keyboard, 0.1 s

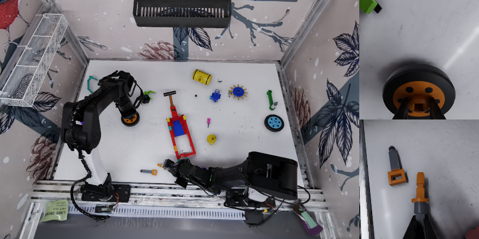R -46 892 203, -71 62 33, 39 -4 92, 9. L -251 867 465, 0 100 0, 49 1 -87, 25. Camera 908, -1 89 45, 100 1 0

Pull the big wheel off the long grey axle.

R> w1 x9 L> x25
